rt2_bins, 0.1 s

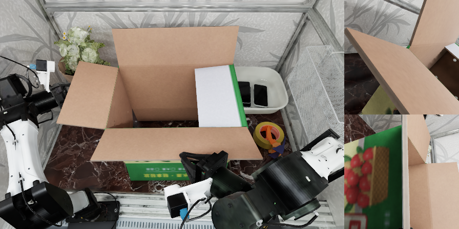R 38 -41 431, 68 67 -30, 42 -1 91, 5. L 316 275 382, 61 -78 -14, -64 -58 50, 0. Camera -143 -19 878, 56 1 -83, -3 -100 -3

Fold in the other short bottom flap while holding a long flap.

0 128 128 128 128 128 128 255 129 122 134 130 132 131 254
